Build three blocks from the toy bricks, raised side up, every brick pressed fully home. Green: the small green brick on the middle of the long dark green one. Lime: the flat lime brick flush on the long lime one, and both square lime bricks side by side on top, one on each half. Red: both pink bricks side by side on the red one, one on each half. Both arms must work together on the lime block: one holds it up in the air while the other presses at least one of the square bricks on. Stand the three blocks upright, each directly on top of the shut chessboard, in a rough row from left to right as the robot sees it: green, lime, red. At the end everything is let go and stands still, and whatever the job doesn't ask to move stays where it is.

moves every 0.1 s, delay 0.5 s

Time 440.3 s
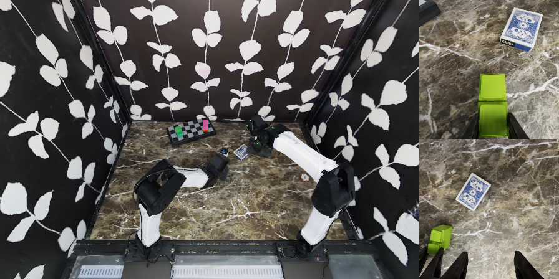C550 R559683385506593537596505472051 L521715374529571564591501458031

L475552466481502515490
L474553464480502516490
L472555463480502516490
L470557462479502517490
L470557462479502517490
L471556463479502516490
L471556463479502517490
L471556463479502517490
L472556462479502517490
L471557462479502517490
L470557462479502517490
L470557462479502517490
L470557462479502517490
L471556463479502517490
L471556463479502517490
L471556462479502517490
L471557462479502517490
L500500500500500500490
hold
L499501499
L499502498
L498498498
L498492498
L498484498
L499474499
L500466500
L503459502
L504442508503498496490
L505426515505495494490
L508429518507495492490
L502435527508494491490
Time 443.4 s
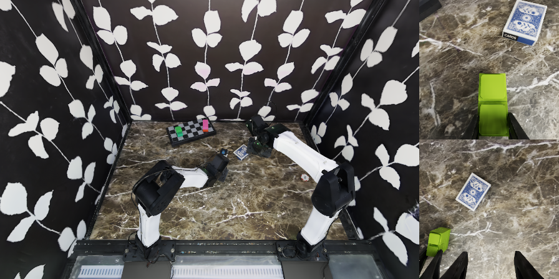C550 R559683385506593537596505472051 L519715372526575561591503458031

L493448532506493492490
L486452538505492493490
L484456545506491492490
L487464546506493492490
L487474545505494493490
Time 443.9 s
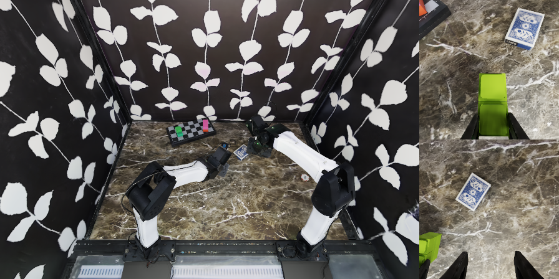C550 R559683385506593537596505472051 L519703373523576560591505459031

L487479546504495494490
L488477547505495493490
L489474549507496492490
L489473549507496492490
L488473549507496493490
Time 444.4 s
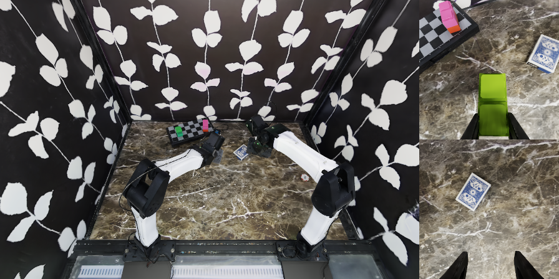C550 R559683385506593537596505472051 L509696387514576563596505472031

L488474550507496493490
L487474549507496493490
L486475549507496493490
L485475549507496494490
L485476549508496494490
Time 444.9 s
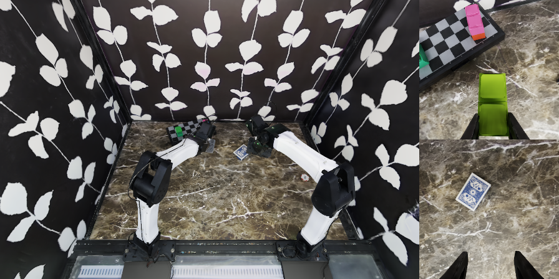C550 R559683385506593537596505472051 L499697402508577563598505481031

L485478548507495494490
L485479547507495494490
L486488545507495494490
L487495541507495495490
L489500536507495495490
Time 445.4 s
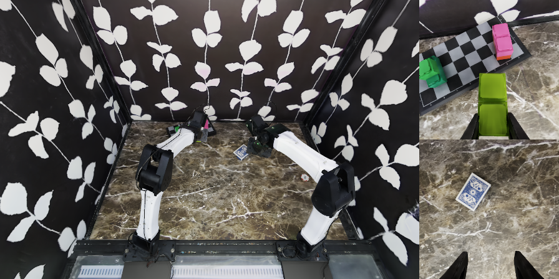C550 R559683385506593537596505472051 L490697419503577563599504490031

L495493527507497495490
L500491521508498494490
L503487517510498494490
L504490517510498494490
L504491516510498494490
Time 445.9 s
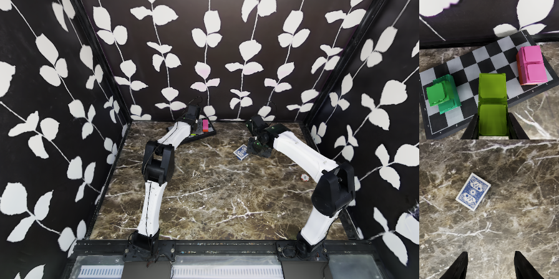C550 R559683385506593537596505472051 L483703432498578563600504498031

L503494514508498495490
L502497512507499496490
L502499511506499496490
L502501510505499496490
L502503508504499497490
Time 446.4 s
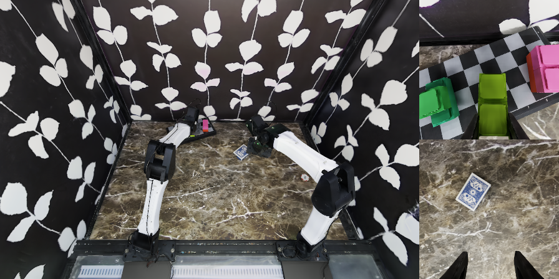C550 R559683385506593537596505472051 L482707434498577564600503500031

L501504507503499497490
L501505507503499497490
L501506506502499497490
L501506505502499497490
L501506505501499497490
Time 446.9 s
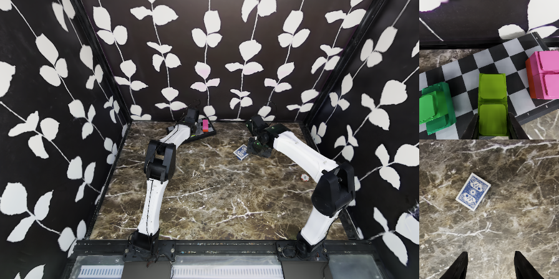C550 R559683385506593537596505472051 L482708435498575566600502500031

L501506504
L501506504
L501506504
L501506504
L501505503
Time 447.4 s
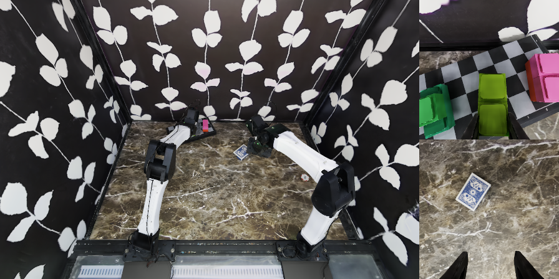C550 R559683385506593537596505472051 L482708436499573568600501501031

L500505502
L500505501
L500505500
L500504499
L500505499
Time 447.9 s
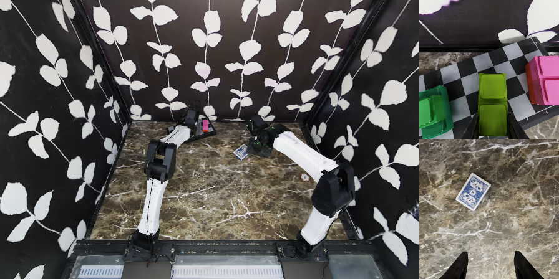C550 R559683385506593537596505472051 L483708437499572569600500502031

L500505499499501500522
L500505499499501500522
L500503499499501500517
L501490502
L502477507506501498500
L502475508507500498500
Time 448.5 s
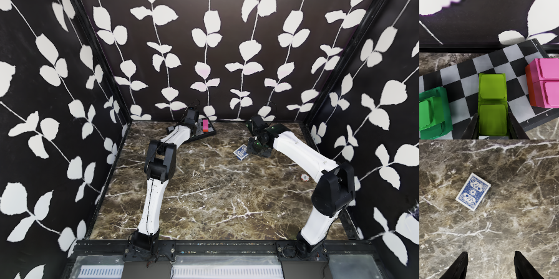C550 R559683385506593537596505472051 L483708437499572569600500502035

L502475508507500498500
L502476507506500499500
L501472506505500499500
L501468505505500499500
L500462500504500499500
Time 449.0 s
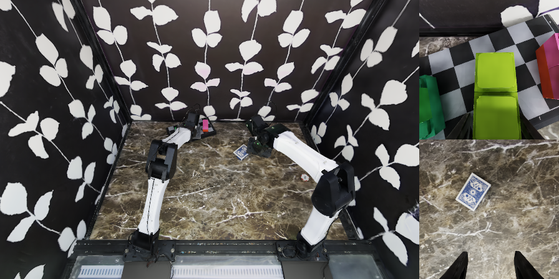C550 R559683385506593537596505472051 L482716435499577564600501501051

L499459494
L496456479
L493455467
L491459454
L490467449497500501500
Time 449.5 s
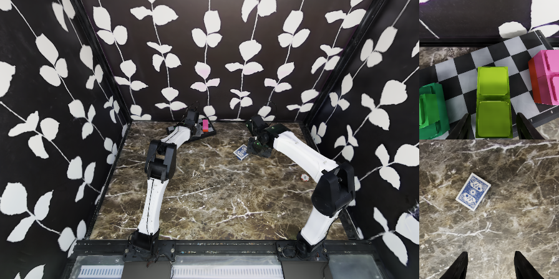C550 R559683385506593537596505472051 L483709437500573568600499501051

L494485464496500501500
L498500480496500502500
L501513492495500502500
L501520493494500502500
L501519494494500502500
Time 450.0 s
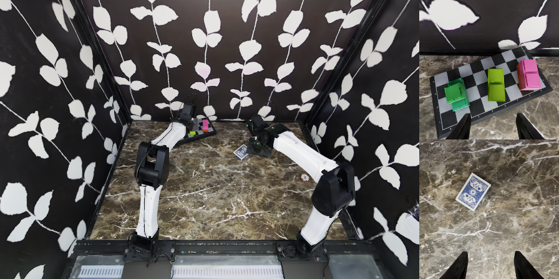C550 R559683385506593537596505472051 L479688426501571571600498501051

L501518494494500502500
L501516495495500502500
L501514497496500501500
L501512498
L501510499
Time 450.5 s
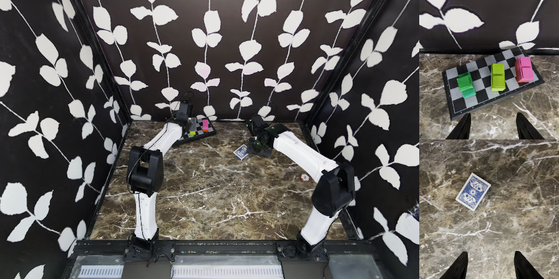C550 R559683385506593537596505472051 L478684422501570571600498501051

L501507500
L501503500
hold
L500498501
L500498501
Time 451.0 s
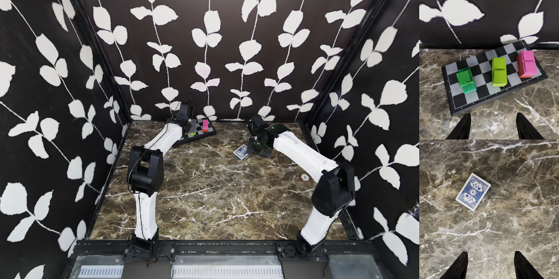C550 R559683385506593537596505472051 L478687421500573568600499501051

L500498501
L500498501
L500498501
L500498501
L500498501
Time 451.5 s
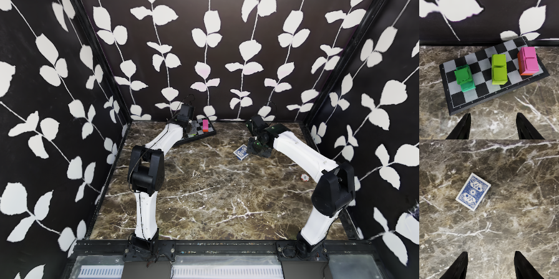C550 R559683385506593537596505472051 L478688420500574568600499501051

L500498501
L500498501
L500498501
L500498501
L500498501
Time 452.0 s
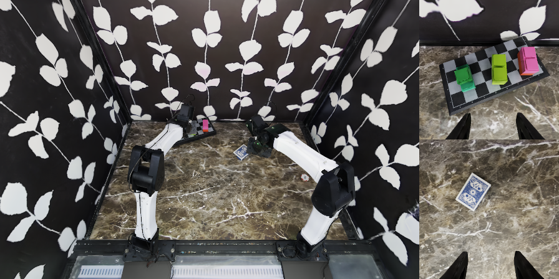C550 R559683385506593537596505472051 L478688420500574568600499501051

L500498501
L500498501
L500498501
L500498501
hold
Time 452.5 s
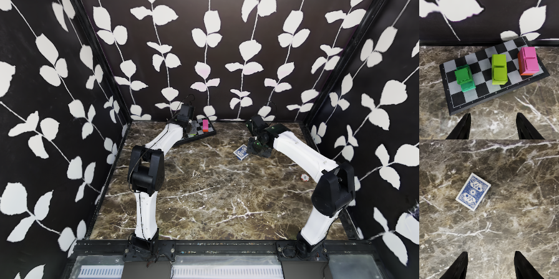C550 R559683385506593537596505472051 L478688420500574568600499501052

L500498501
done
